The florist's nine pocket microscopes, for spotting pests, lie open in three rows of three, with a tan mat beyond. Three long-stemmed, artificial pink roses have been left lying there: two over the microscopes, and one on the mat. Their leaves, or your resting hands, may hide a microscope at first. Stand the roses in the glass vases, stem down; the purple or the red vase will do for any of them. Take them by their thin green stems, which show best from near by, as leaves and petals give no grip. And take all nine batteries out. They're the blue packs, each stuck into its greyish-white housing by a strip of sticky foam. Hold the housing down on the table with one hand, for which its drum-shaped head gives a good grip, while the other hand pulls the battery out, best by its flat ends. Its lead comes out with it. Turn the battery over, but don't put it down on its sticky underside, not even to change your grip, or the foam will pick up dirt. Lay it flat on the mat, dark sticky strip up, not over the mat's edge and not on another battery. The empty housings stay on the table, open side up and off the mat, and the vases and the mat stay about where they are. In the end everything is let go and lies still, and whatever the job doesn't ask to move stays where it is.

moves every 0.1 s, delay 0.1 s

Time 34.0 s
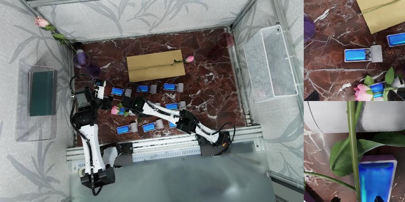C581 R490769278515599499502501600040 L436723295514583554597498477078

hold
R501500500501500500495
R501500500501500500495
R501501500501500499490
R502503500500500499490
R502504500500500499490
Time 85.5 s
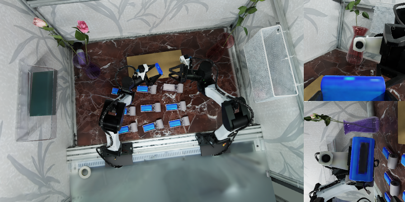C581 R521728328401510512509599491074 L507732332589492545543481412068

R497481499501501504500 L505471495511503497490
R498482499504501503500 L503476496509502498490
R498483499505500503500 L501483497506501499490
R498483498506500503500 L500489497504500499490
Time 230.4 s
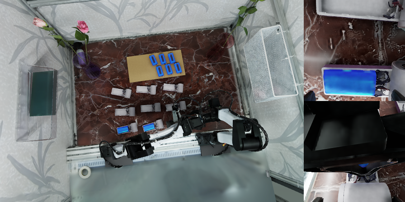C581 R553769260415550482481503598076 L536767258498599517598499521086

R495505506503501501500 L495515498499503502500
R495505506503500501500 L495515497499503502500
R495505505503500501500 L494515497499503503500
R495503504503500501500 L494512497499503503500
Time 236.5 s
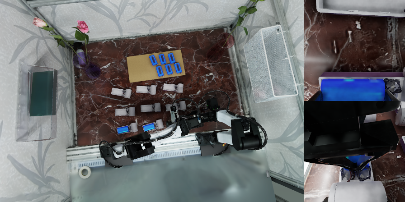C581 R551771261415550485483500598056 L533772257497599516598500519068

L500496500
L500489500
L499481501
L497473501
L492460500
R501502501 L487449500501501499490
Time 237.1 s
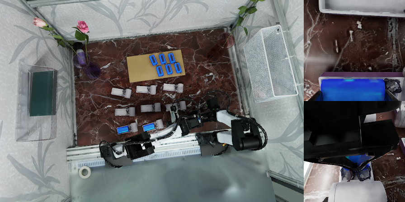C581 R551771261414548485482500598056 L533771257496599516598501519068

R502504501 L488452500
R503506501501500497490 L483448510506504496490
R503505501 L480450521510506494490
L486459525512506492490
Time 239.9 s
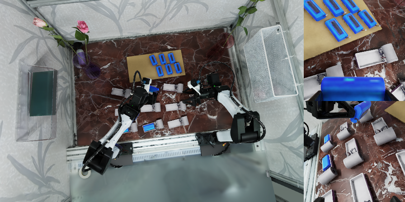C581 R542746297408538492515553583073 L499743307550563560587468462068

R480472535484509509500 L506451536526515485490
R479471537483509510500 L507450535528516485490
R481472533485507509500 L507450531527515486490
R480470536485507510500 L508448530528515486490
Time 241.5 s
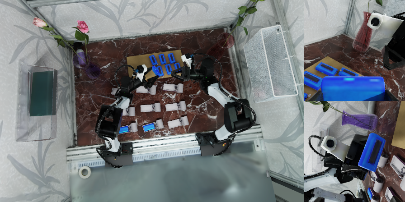C581 R525728326401513507514598513073 L504736331585505552551473418068

R491488505492505506500 L519454498526510490490
R493489504496504504500 L515457495522509491490
R492490503494504505500 L511458494519507493490
R491489503492505506500 L508458495518505494490
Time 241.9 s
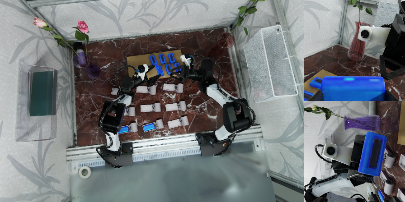C581 R523727327401511509511599502073 L507734332588496547545478414068

R490488502490505507500 L507460496516504495490
R491489502493504506500 L507462496515504495490
R494490503497503504500 L507464496515504496490
R496491503501502503500 L506468496514503496490
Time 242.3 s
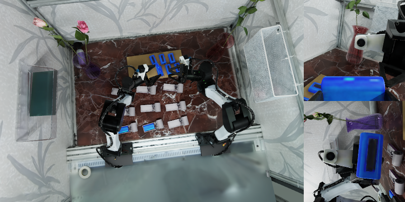C581 R521726326401508511507599489073 L508731332589492545543481412068

R497492503502502503500 L504476496511502497490
R497492502504502503500 L501485497507501498490
R497492502504501502500 L500490498504500499490
R498494501504501502500 L499494500
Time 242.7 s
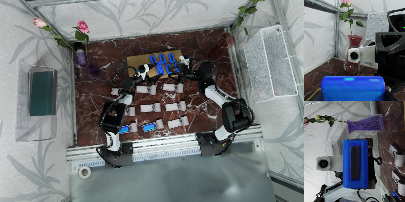C581 R520725327401507512506599487073 L509725331590485541540489409068

R499495501503500501500 L499497500
R499496501 L499497500
L499498500
L499498500
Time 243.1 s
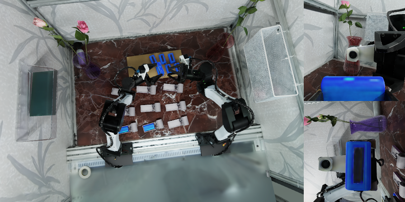C581 R520724327401506513505599490073 L509725331590485541540489409068

L499498500
L499498500
L499498500
hold
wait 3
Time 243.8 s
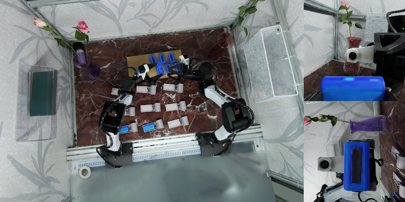C581 R520724327401506513505599490074 L509724331590484541540490409068

L500502501
L500502501
L500502501
hold
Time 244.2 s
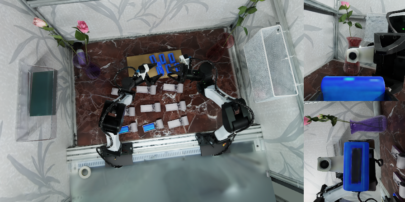C581 R520724327401506513505599490074 L509724331590484541540490409068

hold
hold
hold
R492501505499500499492
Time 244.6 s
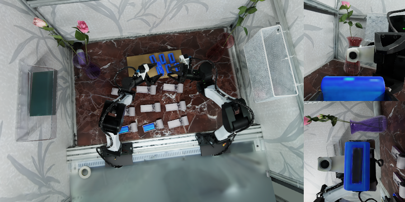C581 R520724327401506513505599490074 L509724331590485541540489409068

R486501510499500497492
R485501511499500497495
R486503509499501497493
R489506506498502498493
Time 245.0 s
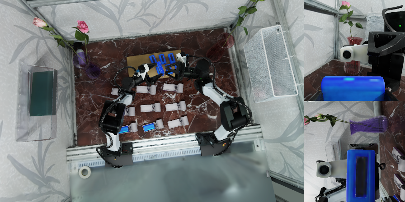C581 R516723329401507511506599491065 L509724331590484541540489409068

R490507505498502498500
R493505504
R494502504500501499495
R494500504500501500495
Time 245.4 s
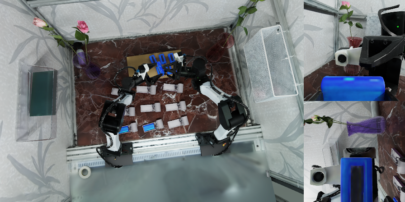C581 R512724330401509512508599489059 L509724331590484541540489409068

R492501503
R491502502
R493501503
R497499503
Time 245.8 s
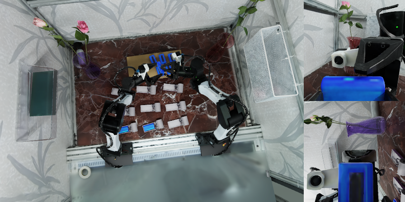C581 R510725331401510511509599490055 L509724331590484541540489409068

R500498503
R501498502
R501498502
R501498502500501500460
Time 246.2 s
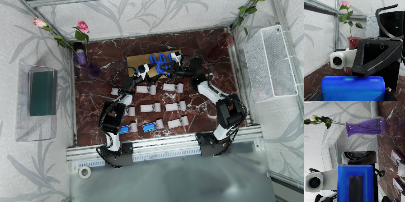C581 R509725331401510512509599490055 L509724331590484541540489409068

R500498502500501500460
R501499501499501500464
R501499501499501500464
R501499501499501500464
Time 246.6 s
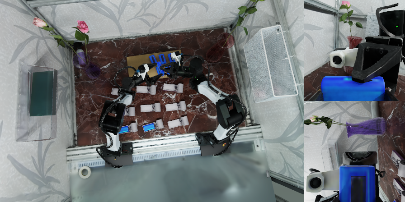C581 R509725331401510512509599490037 L509724331590485541540489409068

hold
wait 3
L500500500500500500518
L500500500500500500519
L500500500500501500514
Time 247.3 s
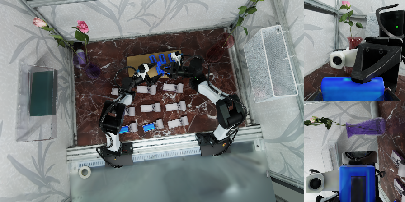C581 R509725331401510512509599489037 L509724331590485541540489409071

R500497498
R500496498503498501490 L500502500
R500496497503498501490 L500502500
R504500498505498497490 L488505492497499501500
R508503498507498493490 L475508484496498502500
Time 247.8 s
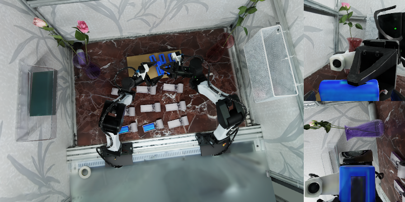C581 R509726332402511514509599487037 L509723331590484541540490409085

R511506498508498489490 L466510476495498502500
R510501498507498491490 L470504482497498501500
R504501501510498487490 L475501476494495504500
R497507503512499483490 L481504467489492506500
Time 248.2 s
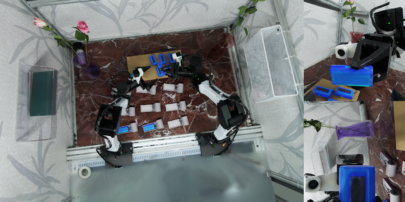C581 R511730332403520513519598490037 L501727326588488545543486411085

R496506503510499485490 L486505472489493506500
R495513502510499482490 L487507475487490508500
R492519500509499479490 L487518477482487509500
R490523502511499475490 L484527468476485511500
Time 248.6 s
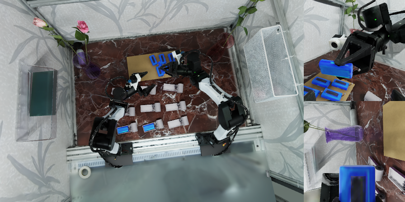C581 R510732334407533516533594499037 L497723316586496551550481415085

R489528503511499473490 L485526465475484512500
R491536504510500472490 L485529465474484513500
R494543505509501470490 L483536464472483514500
R496545505508501470490 L483542463470483515500
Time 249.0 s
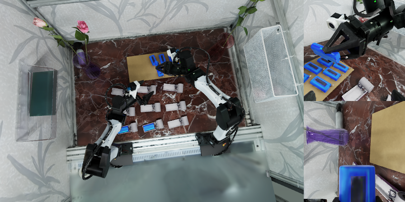C581 R506734336416550521553584511037 L493722304577512562563473427085

R496542505509501470490 L482546461469483515500
R496538506510500470490 L482548459468482515500
R496536507510500470490 L482549458467481515500
R496536507510501470490 L482550456467481515500
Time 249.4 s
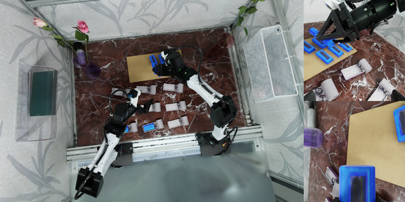C581 R502743337432568527573566519037 L491726292567533567575467442085

R498536507510501470490 L482546457469480516500
R499537506510501469490 L482539458471479515500
R499536507510501469490 L483532459473478515500
R500536507510502469490 L484530459475477515500
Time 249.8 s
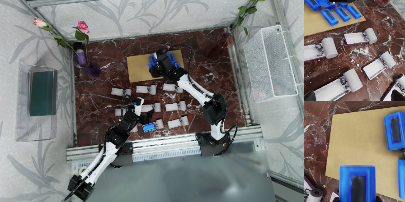C581 R498751340451579535587543525037 L491736278553558561585464461085

R501537507510502470490 L484531459476477515500
R506530505507502476490 L482525472482480512500
R507536505506502478490 L482526473483480512500
R507542506506502478490 L484524471483480513500
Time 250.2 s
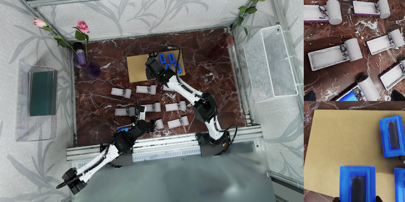C581 R495758341468584543593522528037 L493741266540574554592468476085

R505538506506502481490 L489519474486484511500
R505536502504501485490 L489518474486483511500
R506528499502501489490 L487518474487483511500
R506521502502501493490 L489517473487484511500
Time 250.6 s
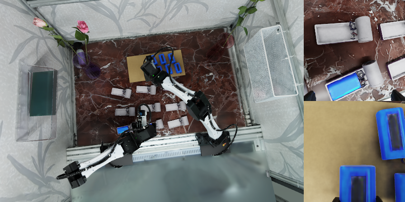C581 R495769342482586547596505528037 L492747256525586545596474494085

R505517502502501494490 L488513482491487509500
R504515501502500495490 L486511486493488508500
R504514500501500495490 L487509487494489508500
R504514499500500495490 L489509486494491508500
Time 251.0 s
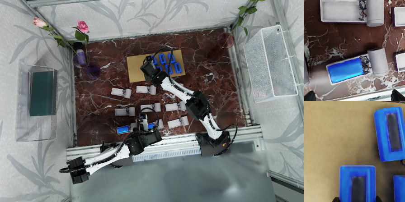C581 R495770343483586549596503528037 L492751250517591538598479505085

R504515498500500495490 L490508488495492508500
R504515498500500495490 L490508490495493508500
R504513498500500496490 L490507490495494508500
R502508498 L490507490495494508500
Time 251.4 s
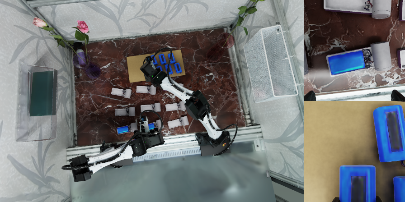C581 R496772343485586549596500528037 L493752247513593535598482512085

R502504499 L490507489495495507500
R501502499 L489507490495496507500
R501502499 L488506492496497507500
R501502499 L489505495497497506500
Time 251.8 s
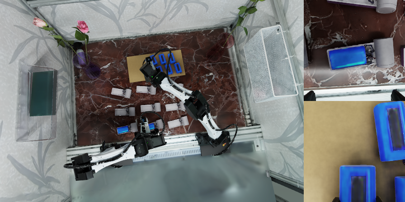C581 R496773343487586549596499528037 L493753245511594532597484515085

R501501499 L489504496498498506500
L489504497498498506500
L489504497498499506500
L489504497498499506500
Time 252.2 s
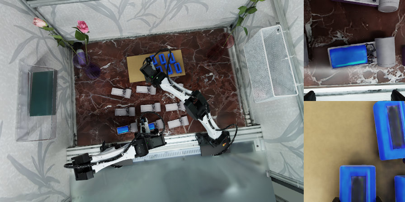C581 R496774343487586549596498528037 L493753244510594532597484517085

L491503497498499506500
L493502498499499504500
L496501499
L498500500
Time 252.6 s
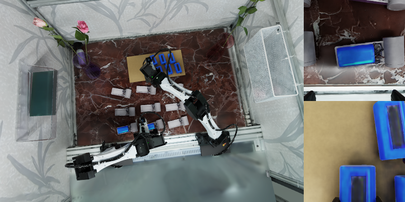C581 R496774343487586549596498528037 L491754244505595530598489518085

hold
hold
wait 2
R500500500499500500514 L502501500499500500500
R500500500499500500514 L503503500498499501500
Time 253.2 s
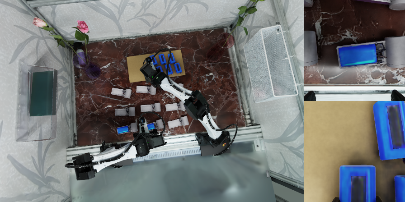C581 R496774343487586549596498528037 L491754244505595530598490518085

R500495500499500500513 L504505500497498501500
R500491500 L505506500497498502500
R500479499 L505506501496497501500
R500467498 L506506501496497501500
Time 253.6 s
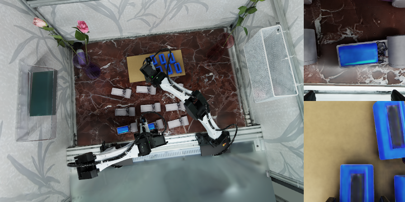C581 R496773343487586549596498528050 L491756243502596528598493519085

R502456491501495503500 L506505501496497500500
R503448484502491505500 L506505502497497500500
R504444479503487506500 L505504502497496499500
R502447474505482510500 L506505502497496500500
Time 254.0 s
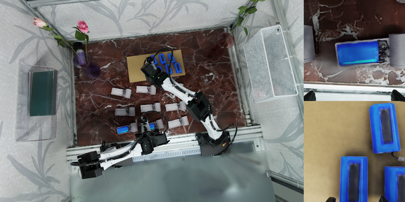C581 R498766340486587548595498531050 L492757243500597525598495520085

R501458467506478512500 L506505503497496500500
R499473473504482509500 L505504503497497500500
R496480473505481511507 L504505503497497500500
R494483470506479513507 L505505502497497500500
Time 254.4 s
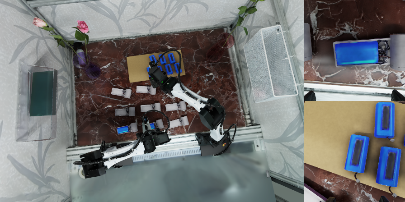C581 R502757331473584547589503546051 L493759243498597522597497522085

R498486471505482511500 L505505502497497500500
R495481470506481512500 L505505502497497500500
R492477469508479515500 L505505502497496500500
R494480472507481513500 L504504502497497499500
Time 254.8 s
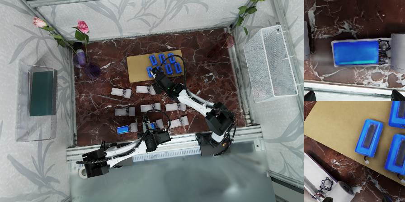C581 R505759321461581543580506560056 L494760243496598520597499524085

R494481469507480513506 L504505502497496500500
R493481467507478514506 L504505503497496500500
R496483470506481512500 L504505502497497500500
R496482467506479513500 L503504502498497500500
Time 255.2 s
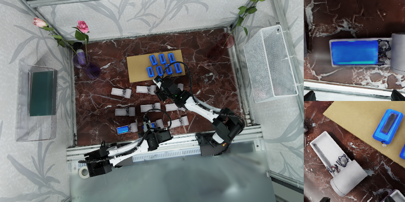C581 R508759311449577538568510572061 L495761243495598518597500526085

R496482465507478514500 L502502502
R497484469506481512500 L502502502
R498484467506480513507 L502501502
R497483464507478514507 L501502502
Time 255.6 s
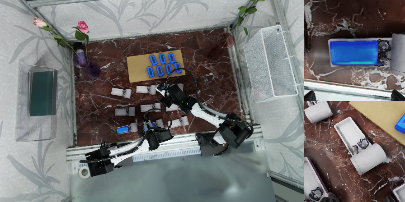C581 R510759301438572531555512583063 L495761243495598517596501527085

R498485468505481512500 L501501502
R499485465505479512500
R499484462506477514500
R501486466505480512500
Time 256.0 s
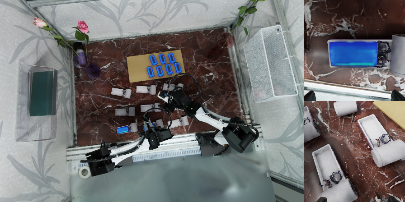C581 R511759291428566522539512591068 L495762243495599516596500528085

R502487464505479512507
R502485461506478513507
R502487466505481512500
R502490463505479512500
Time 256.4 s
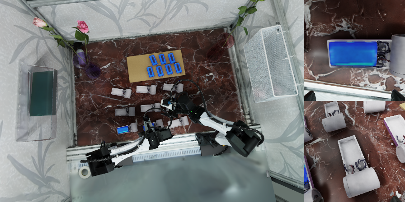C581 R514759280421560511522512597074 L495762243495599516596500528085

R500492462506477513500
R501493467505480512500
R499495468504480512500
R495494471505480513500
